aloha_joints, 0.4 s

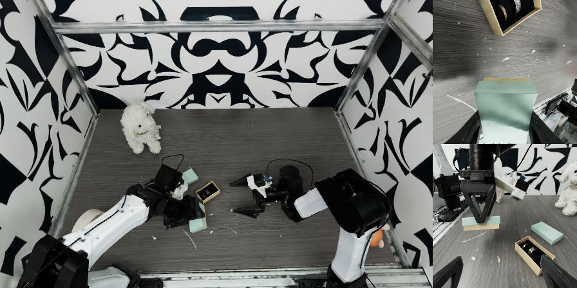R joints 24 111 33 65 -69 -11, 261 -18 105, -7 99 -9, 100 7 0, 90. L joints -26 74 43 -37 28 -41, 201 113 85, 6 -55 -83, 13 -82 56, 50. Camera -104 56 876, 60 -1 -80, -1 -100 1
[-0.462, 1.293, 0.751, -0.640, 0.484, -0.718, 0.55, 0.415, 1.944, 0.582, 1.133, -1.211, -0.197, 0.99]

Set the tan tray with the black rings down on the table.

[-0.568, 1.240, 0.776, -0.817, 0.253, -0.834, 0.52, 0.573, 1.896, 0.616, 0.787, -1.077, -0.423, 1.00]
